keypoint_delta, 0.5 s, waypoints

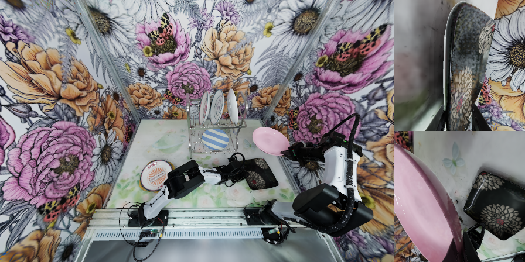R 462 566 327, -31 81 50, 38 59 -71, 6. L 310 759 280, 85 51 14, 50 -86 11, 31. Camera 796, 0 76 65, 100 0 0

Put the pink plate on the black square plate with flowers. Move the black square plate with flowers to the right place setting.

R507538485486503484488496498 L444454489499505497491510495
